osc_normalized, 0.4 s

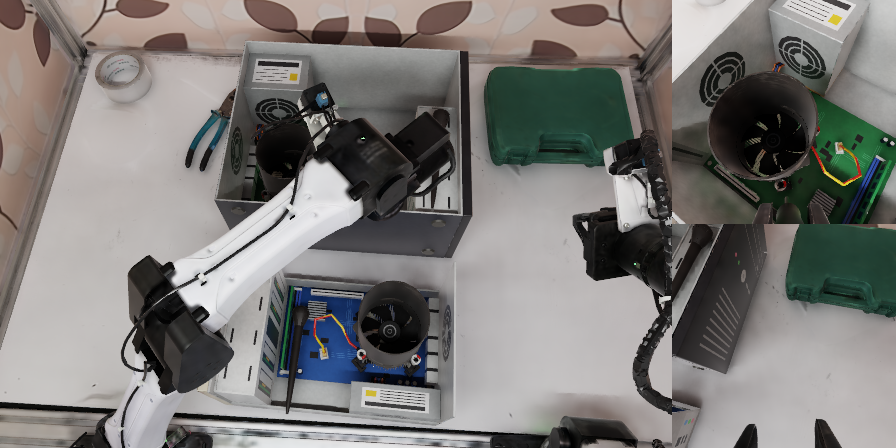R 267 -297 258, 68 12 -72, 17 -99 -1, 29. L 377 36 214, 62 38 -69, 49 -87 -4, 17. Camera -3 1 857, 41 2 -91, 0 -100 -2

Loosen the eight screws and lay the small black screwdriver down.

[0.000, 0.000, 0.000, 0.000, 0.000, 0.000, 0.37, 0.057, -0.085, 0.008, 0.025, 0.041, -0.467, 1.00]
